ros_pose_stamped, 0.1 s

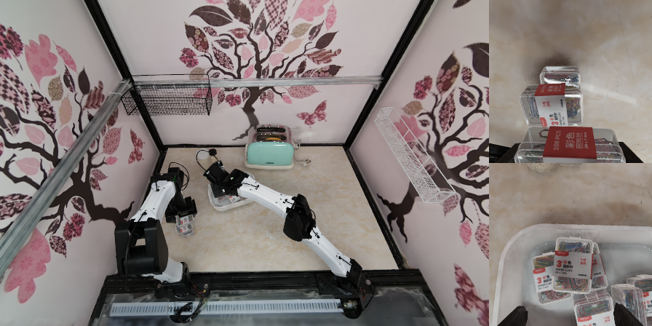R 379 158 118, 54 17 -82, 33 -94 3, 70. L 234 319 108, -7 -1 -100, 33 -94 -1, 68. Camera -128 62 886, 65 0 -76, -2 -100 -1
right_pose: {position: {x: 0.3789, y: 0.1576, z: 0.1180}, orientation: {x: -0.940, y: -0.164, z: -0.296, w: 0.038}}
right_gripper: {position: 0.0701}
left_pose: {position: {x: 0.2340, y: 0.3191, z: 0.1081}, orientation: {x: 0.985, y: 0.169, z: -0.037, w: 0.000}}
left_gripper: {position: 0.0682}

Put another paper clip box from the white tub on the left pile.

right_pose: {position: {x: 0.3760, y: 0.1557, z: 0.1083}, orientation: {x: -0.943, y: -0.167, z: -0.286, w: 0.029}}
right_gripper: {position: 0.0702}
left_pose: {position: {x: 0.2345, y: 0.3183, z: 0.1100}, orientation: {x: 0.985, y: 0.168, z: -0.032, w: 0.001}}
left_gripper: {position: 0.0577}
